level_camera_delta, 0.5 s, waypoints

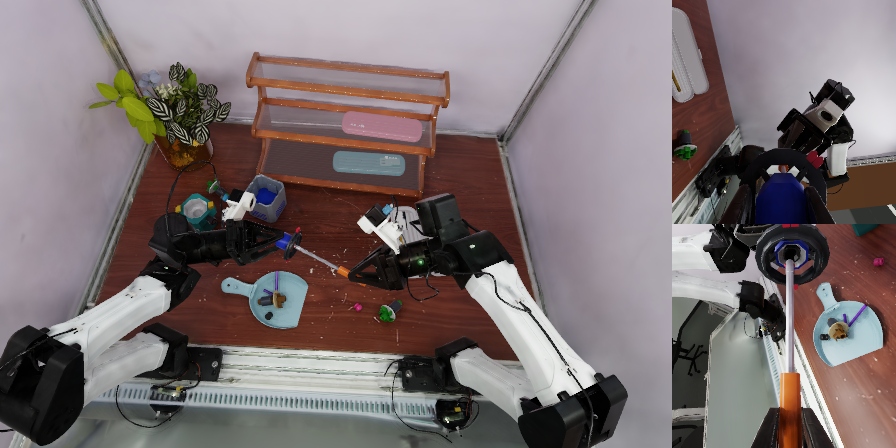R 54 638 270, -89 45 -6, 29 67 68, 12. L -98 635 342, 99 -3 14, -1 -99 -14, 30. Camera 883, 2 86 51, 100 -2 0

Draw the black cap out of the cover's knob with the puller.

R499500503501500500488 L500498501500500499470
